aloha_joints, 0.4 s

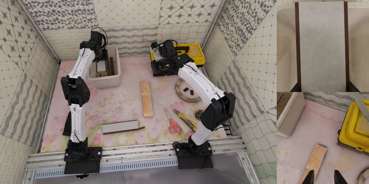R joints 27 96 95 -47 1 1, 411 -107 271, 61 28 -75, 42 -91 0, 31. L joints -11 135 136 -60 -10 -14, 570 230 179, 53 6 -84, 12 -99 1, 60. Camera -158 9 920, 52 -2 -85, -4 -100 0
[-0.189, 2.354, 2.374, -1.039, -0.170, -0.251, 0.65, 0.471, 1.668, 1.660, -0.822, 0.023, 0.009, 0.33]

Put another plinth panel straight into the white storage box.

[-0.172, 2.478, 2.383, -1.047, -0.133, -0.251, 0.20, 0.471, 1.668, 1.660, -0.822, 0.023, 0.009, 0.34]
